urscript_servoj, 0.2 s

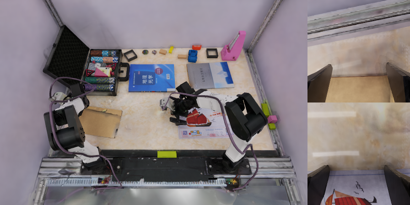R joints 34 101 58 -26 -25 -53, 267 -73 18, 0 52 -85, 100 1 1, 88. L joints 18 91 45 -16 -41 -51, 281 495 37, 13 73 -67, 98 -18 -2, 88. Camera -158 27 953, 48 2 -88, 0 -100 -2
servoj([0.5930, 1.7670, 1.0050, -0.4577, -0.4347, -0.9176]) # right
rq_move(0) # right
servoj([0.3099, 1.5921, 0.7885, -0.2792, -0.7138, -0.8936]) # left
rq_move(1) # left

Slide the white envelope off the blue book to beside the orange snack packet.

servoj([0.5796, 1.7466, 0.9794, -0.4872, -0.4161, -0.9216]) # right
rq_move(0) # left
